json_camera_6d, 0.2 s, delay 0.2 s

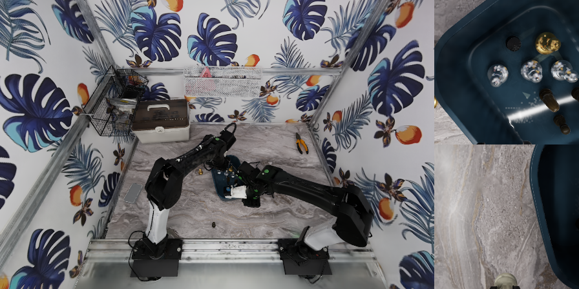R 123 249 797, -20 59 78, 6 -79 61, 11. L 10 114 900, 6 46 89, 94 28 -21, 28. Camera 887, 0 -62 -78
{"right": {"position": [0.123, 0.249, 0.797], "rotation": [-0.978, -0.166, -0.124, 0.057, -0.792, 0.608], "gripper": 0.011}, "left": {"position": [0.010, 0.114, 0.900], "rotation": [0.342, -0.843, 0.416, 0.938, 0.278, -0.207], "gripper": 0.028}}

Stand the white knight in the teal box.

{"right": {"position": [0.055, 0.194, 0.842], "rotation": [-0.883, 0.213, -0.417, -0.434, -0.707, 0.558], "gripper": 0.007}, "left": {"position": [-0.083, 0.112, 0.925], "rotation": [0.573, -0.744, 0.345, 0.813, 0.462, -0.355], "gripper": 0.028}}
